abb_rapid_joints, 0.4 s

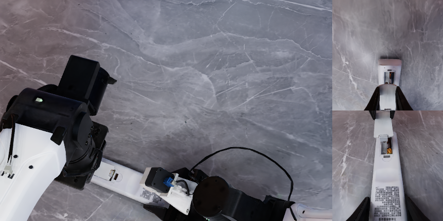R joints 48 101 24 41 -2 2, 247 -18 16, 51 63 -59, 76 -65 -4, 48. L joints -34 120 97 -68 -2 -86, 329 85 73, 2 4 -100, 78 -63 -1, 24. Camera 150 -3 768, 30 -10 -95, -32 -95 0
T_ROB_R: MoveAbsJ [48.4,100.9,23.8,40.8,-1.8,1.6], vmax, fine, tool0;
T_ROB_R: g_MoveTo 48.2;
T_ROB_L: MoveAbsJ [-34.3,119.6,96.8,-68.4,-2.0,-85.9], vmax, fine, tool0;
T_ROB_L: g_MoveTo 23.9;

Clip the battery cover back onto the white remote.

T_ROB_R: g_MoveTo 4.2;
T_ROB_L: MoveAbsJ [-34.6,120.6,96.3,-66.9,-3.2,-86.5], vmax, fine, tool0;
T_ROB_L: g_MoveTo 17.8;
